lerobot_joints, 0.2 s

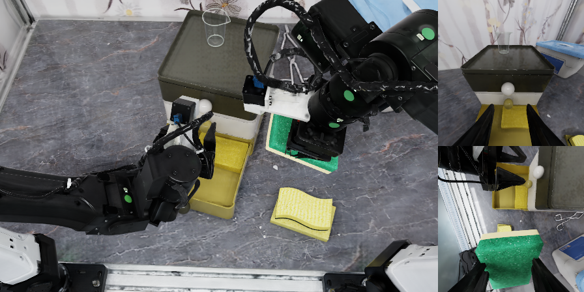R joints 40 73 87 -83 -6 -36, 180 -126 273, 18 30 -94, 97 -23 11, 57. L joints -68 80 31 27 -53 -17, 252 34 189, 95 -24 -21, -25 -97 0, 51. Camera -146 -26 773, 52 3 -85, 4 -100 -1
{"right_j1.pos": 39.8, "right_j2.pos": 73.2, "right_j3.pos": 86.9, "right_j4.pos": -83.1, "right_j5.pos": -5.6, "right_j6.pos": -36.0, "right_grip.pos": 60, "left_j1.pos": -67.5, "left_j2.pos": 80.0, "left_j3.pos": 31.5, "left_j4.pos": 27.0, "left_j5.pos": -53.0, "left_j6.pos": -17.4, "left_grip.pos": 54}

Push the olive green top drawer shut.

{"right_j1.pos": 39.8, "right_j2.pos": 73.2, "right_j3.pos": 86.9, "right_j4.pos": -83.1, "right_j5.pos": -5.6, "right_j6.pos": -36.0, "right_grip.pos": 56, "left_j1.pos": -67.1, "left_j2.pos": 80.6, "left_j3.pos": 31.5, "left_j4.pos": 27.6, "left_j5.pos": -52.9, "left_j6.pos": -16.9, "left_grip.pos": 55}
